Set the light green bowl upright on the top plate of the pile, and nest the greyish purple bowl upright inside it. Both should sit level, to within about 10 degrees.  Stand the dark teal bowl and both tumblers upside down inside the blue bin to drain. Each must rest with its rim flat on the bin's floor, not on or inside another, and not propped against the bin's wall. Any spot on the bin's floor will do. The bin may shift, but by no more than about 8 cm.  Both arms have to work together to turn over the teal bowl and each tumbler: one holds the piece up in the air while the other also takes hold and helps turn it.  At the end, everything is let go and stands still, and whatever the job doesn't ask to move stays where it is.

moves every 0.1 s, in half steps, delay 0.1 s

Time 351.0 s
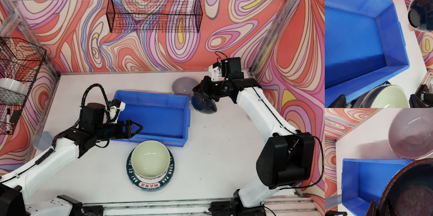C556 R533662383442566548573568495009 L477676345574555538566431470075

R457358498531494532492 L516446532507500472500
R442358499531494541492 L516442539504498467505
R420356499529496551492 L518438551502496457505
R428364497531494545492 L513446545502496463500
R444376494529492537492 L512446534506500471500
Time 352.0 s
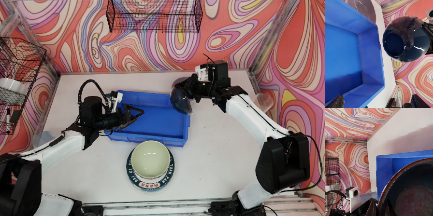C556 R513655382424544548546588491009 L480670357586531540541410484081

R434404516529496542492 L513448556496494446505
R445412515526496536492 L512450557496494444500
R464410513527498529492 L510442553498494445500
R478406510529498524492 L508438545503494450500
R484404508529498519492 L506436539505494455500
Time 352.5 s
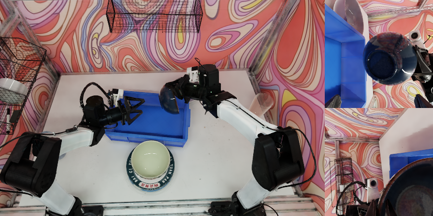C556 R504654383419533549533594490009 L482669367589512544515401496087

R487408506529496515492 L505434533509496463500
R487412504528496513492 L504436531511496468500
R488414503528496513492 L503438530511494472500
R488416503527496514492 L502444528512494474500
R490422503524496513492 L500450529510494475500
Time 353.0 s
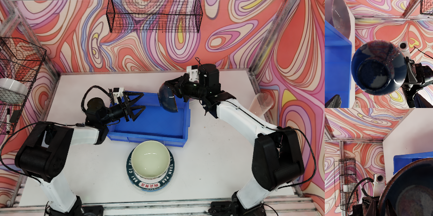C556 R503652383418530550530595493009 L483666372589498546497400501087

R495432503520498510492 L501454530508494476500
R498444501517498507492 L502456523509494482500
R501464497511500504492 L501456515511494486500
R502480495 L500458509513496489500
R503492496 L502462508514498493500
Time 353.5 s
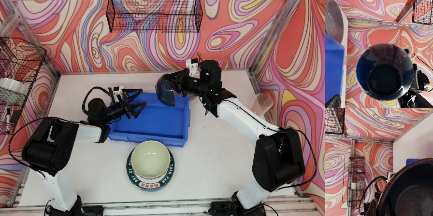C556 R502643384416521551525597503009 L483665376587491548489401503087

L503466507513498494500
R501504502 L503468507513498494500
R501506502 L503474505511498495500
R501506502 L502484504507498497500
R501506502 L499494503
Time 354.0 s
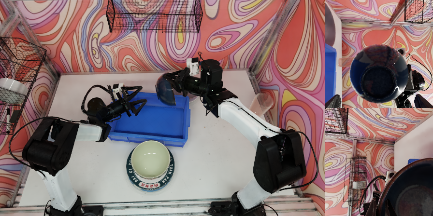C556 R502642384416520551525597503009 L483661376587487548486401498087

R501506502
R501506502
R501504502
R501504502
R501504502
R501504502 L512502501
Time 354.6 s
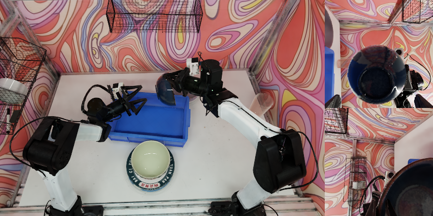C556 R502642384416520551525597503009 L483660376586485548485401497087

R501506502 L526500503500500496500
R501504502 L545498505501500493500
L552498506500500491500
L536496505500498491500
L528490507501496493500
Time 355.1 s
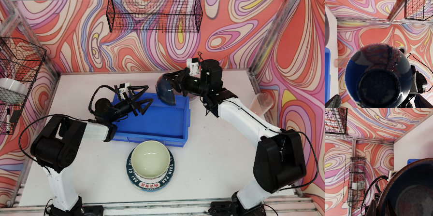C556 R502642384417521551526597503009 L491661377587483547482402497087

L522488509502496495500
L520488510503496496500
L520492508
L517498507
L517500507
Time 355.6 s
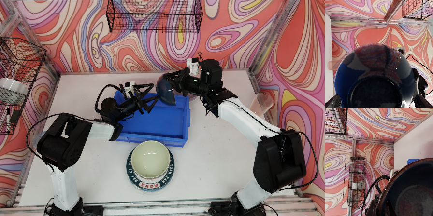C556 R502642384417521551526597503009 L496659378586480548479402496087

L514504506
L513504505
R498504496 L515504504
R498504496 L516504501
R496504495 L516502501
